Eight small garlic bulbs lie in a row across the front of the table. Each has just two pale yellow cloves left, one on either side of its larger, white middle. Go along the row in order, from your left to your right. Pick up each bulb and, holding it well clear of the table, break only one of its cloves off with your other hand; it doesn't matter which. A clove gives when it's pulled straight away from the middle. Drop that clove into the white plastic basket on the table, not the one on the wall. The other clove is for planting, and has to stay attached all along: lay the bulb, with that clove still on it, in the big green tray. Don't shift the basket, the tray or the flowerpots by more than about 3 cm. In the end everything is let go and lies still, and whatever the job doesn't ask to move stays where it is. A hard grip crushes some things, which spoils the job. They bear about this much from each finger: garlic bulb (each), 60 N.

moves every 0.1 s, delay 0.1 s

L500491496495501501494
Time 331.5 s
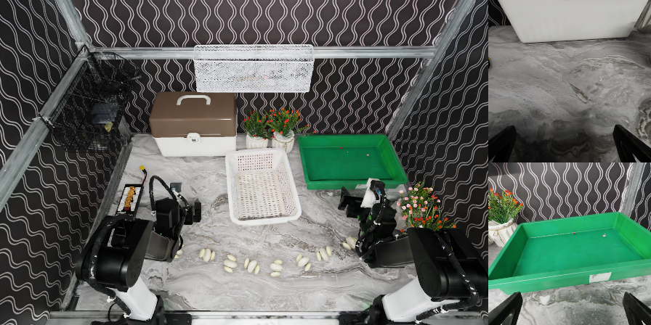C550 R598692382508522597599508490100 L448706380499544590600505499100

L499482491491502503494
L499475483485503505487
L499474478481504506487
L497489467472505508487
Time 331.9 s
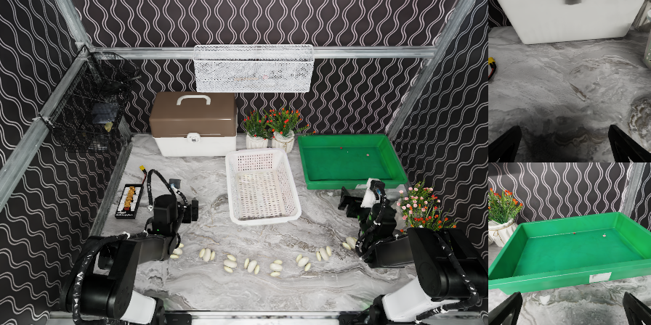C550 R598692382508522597599508490100 L448699378499549587600507498087

L496504457464506509487
L495512447457508509487
L495512441454509509487
L495511434452511508491
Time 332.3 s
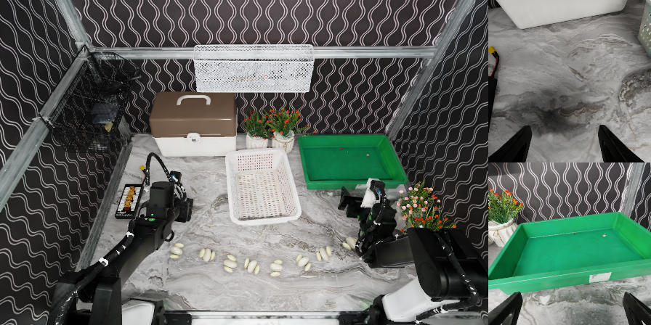C550 R598692382508522597599508490100 L447694370499571571599512489067

L495511428450512507500
L494517422449512505500
L495523418448512503500
L496528428459509501500
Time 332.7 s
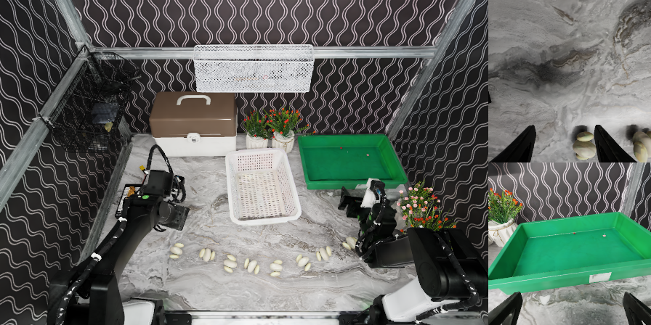C550 R598692382508522597599508490100 L446696354499594534596510474061

L498529443470507500500
L499518464482504499500
L500511478489503499500
L500503488494501499500
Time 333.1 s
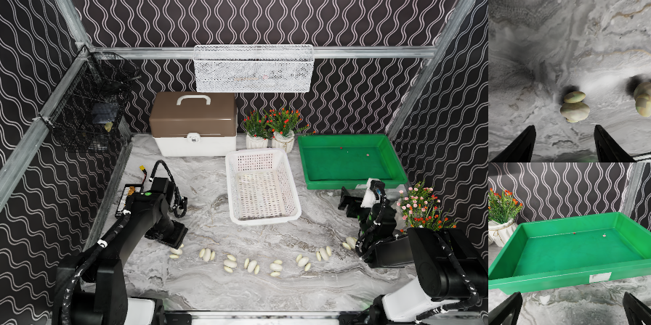C550 R598692382508522597599508490100 L445704339500600506594502466061

L500501491496501499500
L500501491496500500500
L500501491496500500500
L500501492496500500500
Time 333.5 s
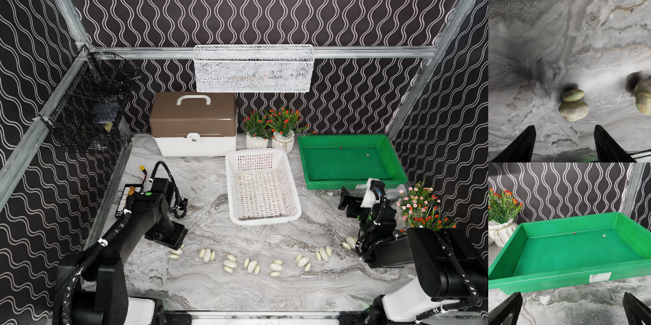C550 R598692382508522597599508490100 L446704339500600505594502466061

L500501494
L500500497
hold
hold
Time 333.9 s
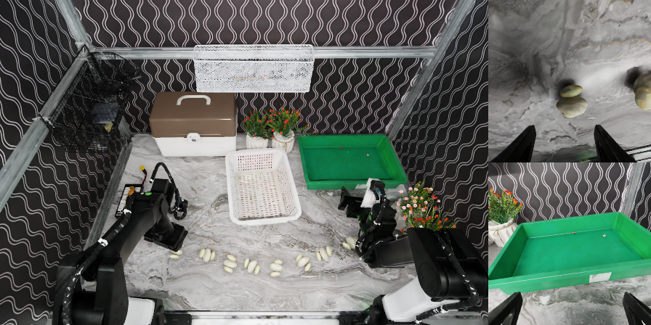C550 R598692382508522597599508490100 L446704337500600503594501466061

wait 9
L503511500501498500500
L507522499501496500500
L507531498500496500500
L505534499500496500500
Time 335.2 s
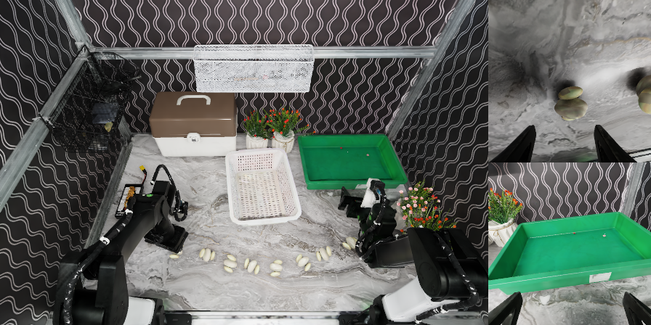C550 R598692382508522597599508490100 L446709336500600501594500467061

L503527503502497500500
L502520505503497500500
L502511505503498500500
L502507503
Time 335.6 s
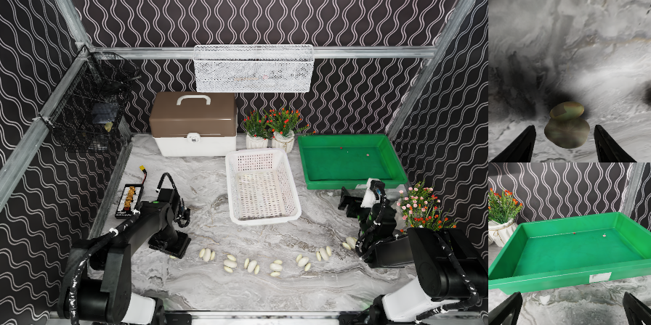C550 R598692382508522597599508490100 L447715336500600501595500468061

L502504501
L502504498
L502504497500499500494
L502504497500499500494
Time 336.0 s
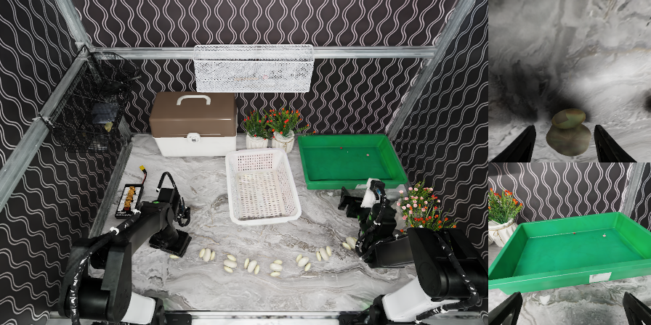C550 R598692382508522597599508490100 L447715337500600503595500469058

L501503497500499500487
L500501498500499500487
L505489496500500500487
L510477492500500500489
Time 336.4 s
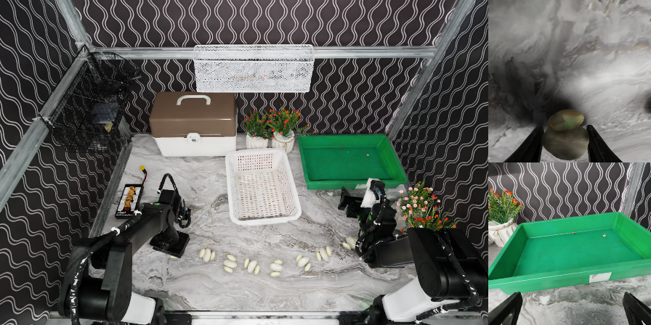C550 R598692382508522597599508490100 L447716336500600502595500470044

L527470479501500500491
L540466468501499500494
L546476460501498500494
L543488457499494501504
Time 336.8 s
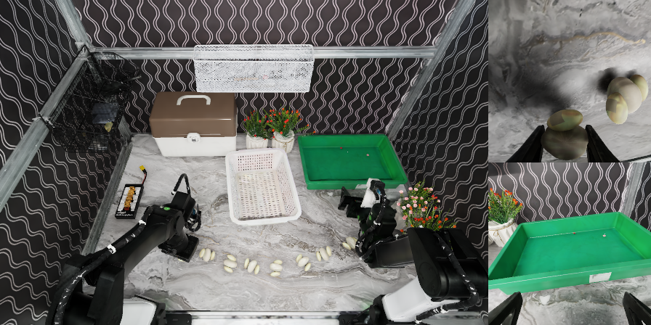C550 R598692382508522597599508490100 L461708329502600505593500463042

L534501462498492502500
L527510467498490502500
L518515478499490502500
L513518487501491502500
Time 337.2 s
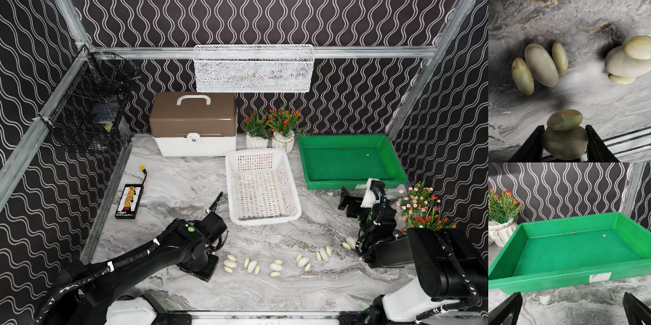C550 R598692382508522597599508490100 L472709317502600501593499462042

L507518497502492502500
L504515502503494501500
L501508505503496500500
L500503506504498500500
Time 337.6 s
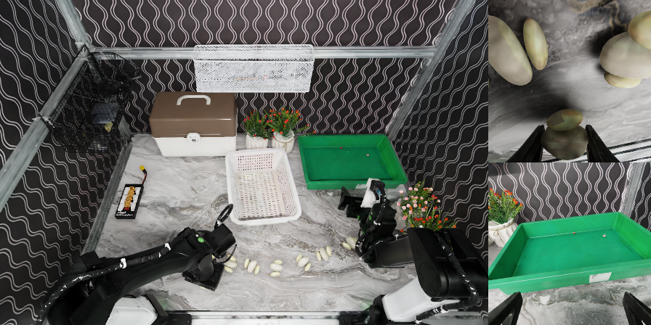C550 R598692382508522597599508490100 L475715313500600500595500468042

L499500505503499501500
L498500504502499502500
R493490496498498502494 L497500504502500502517
R486479493496497505494 L497499504502500502517
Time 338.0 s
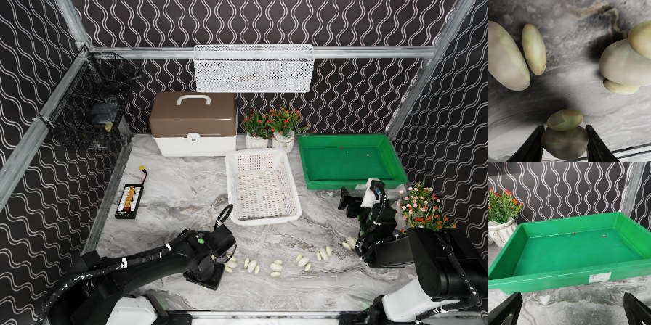C550 R598692382508522597599508490099 L475716314501600501595499470045

R469473484492494509487 L498499503502500502511
R455476478488492513487 L498499502
R442492470479491517487 L499487504
R438507463471491519487 L499475507
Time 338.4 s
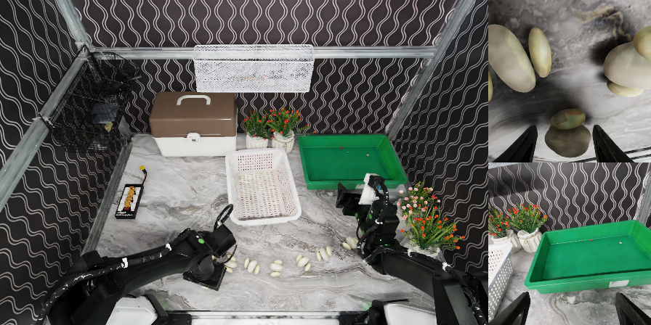C550 R585679377496522597599516501083 L475716315500600503595501470058

R436516458463492519487 L499457520501499498500
R438519456460494518487 L496446530501499497500
R439520454457496515489 L492442541504494490500
R441520452456498513493 L490444545506490483500
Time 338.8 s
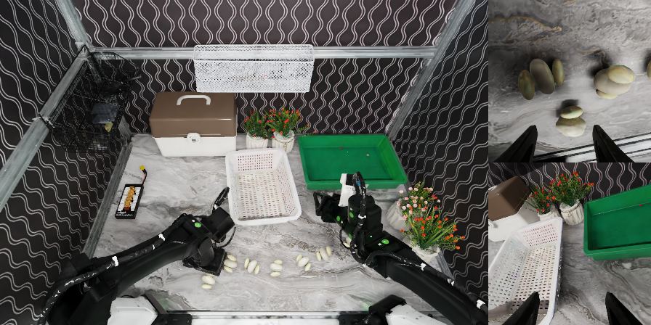C550 R557677363470548582591539510062 L475701326504600508597498476058

R442521452454500508500 L491450547510487475500
R442520451455502504500 L496451550514485469500
R441519451456504500500 L503452554519486465500
R441517450458505496500 L508451560524486463500
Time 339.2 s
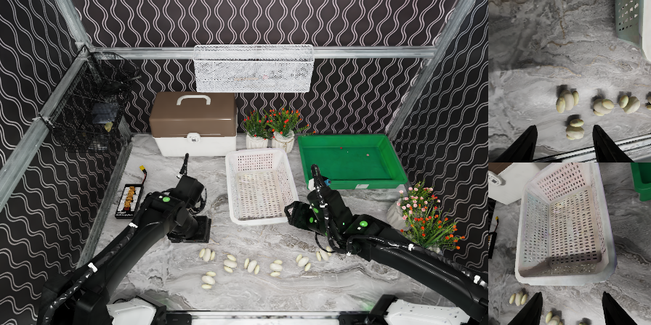C550 R536680352462572558588547500060 L468690340519596519598481496058

R442517450462507491500 L510450564529487463500
R443517450465507488500 L511449567532487464500
R445518450470508484500 L509450568534488466500
R447519452473509481500 L507449570536489468500
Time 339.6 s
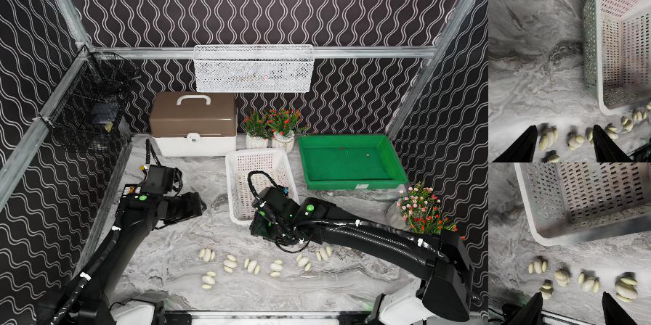C550 R511683338467590529591538486060 L467680358539579546588453507058

R449522453478510479500 L504445575539490471500
R451524454482510478500 L502441580541491474500
R459529456486509478500 L501443577539493479500
R466532460489508479500 L499443571536495484500
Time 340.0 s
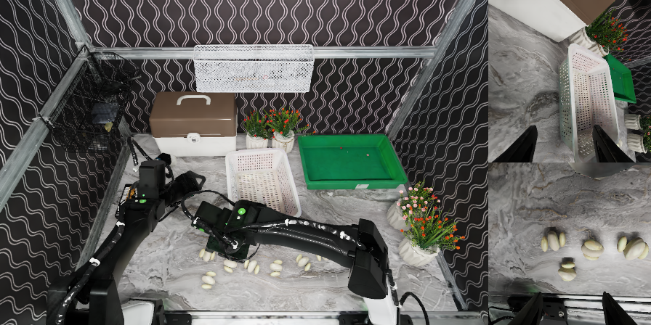C550 R482690323481598511595521476060 L466672382546549574571430502058

R484535470492507482500 L498447556531497489500
R497536479495506485500 L498450545526499492500
R513525488496505488500 L499452530522500495500
R513512495498504491500 L500458518518501497500
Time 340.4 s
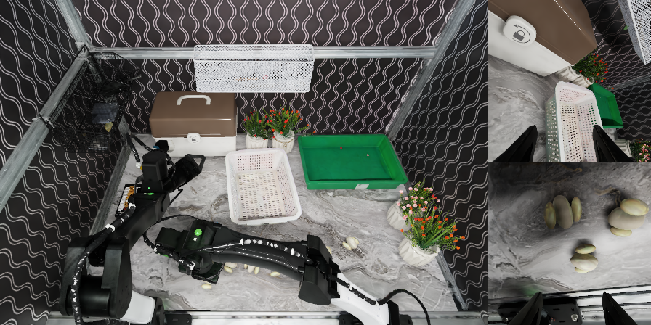C550 R473699315491599506596510472060 L465668395545534583566425494058

R512504499499503494500 L500466509514502498500
R511504499499502494500 L500473506511502498500
R511504499499501494500 L500476505510502499500
R511504499499501494500 L501477505509502499500
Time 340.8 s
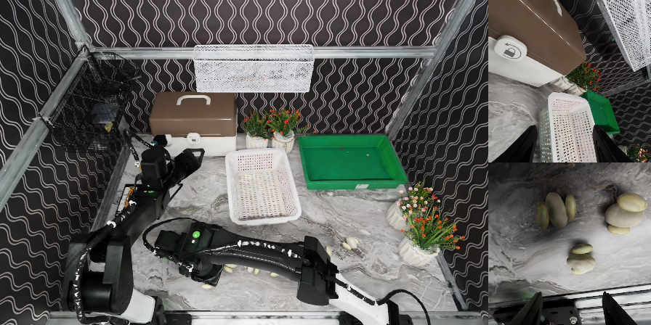C550 R474700314493600505595509471060 L465664397545528585565425490058

R509504500499501495500 L501480504508502499500
R506504500500501496500 L502485503506502500500
R504504501 L501493501503502500500
R502502501
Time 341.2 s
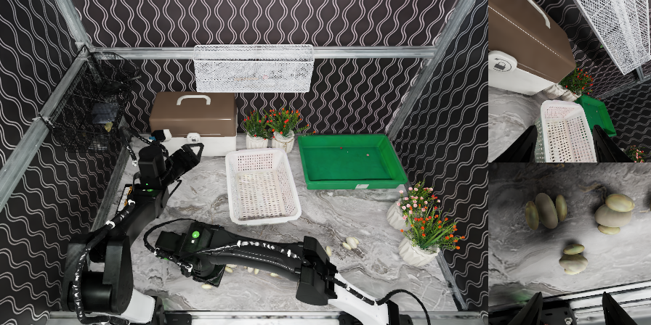C550 R476701314497600504595504470060 L465658398547520586564425483058

hold
R500499502 L500502500
R500499502 L500502500
hold
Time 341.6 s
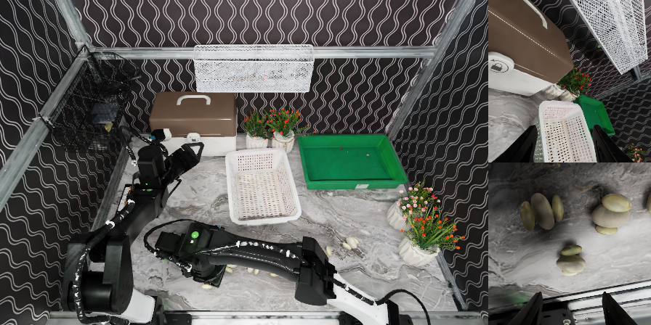C550 R476701313498600504595503469060 L465658398547520586564425482058

L500502500
L500502500
L500502500
L500502500
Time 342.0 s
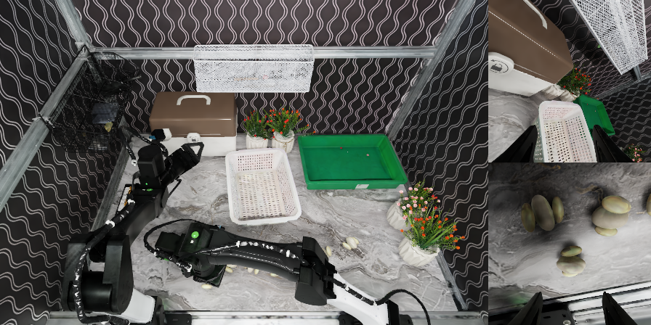C550 R476701314498600505595503469060 L465658398547520586564425482058

L500502500
L500502499
hold
hold
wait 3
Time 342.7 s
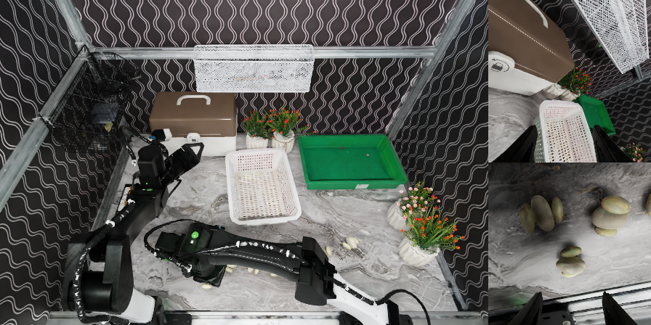C550 R477701314498600505595503469060 L465659398547521586564425483058

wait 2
R499509500
R498520500500501501500
R497527500
R493525502500502503500
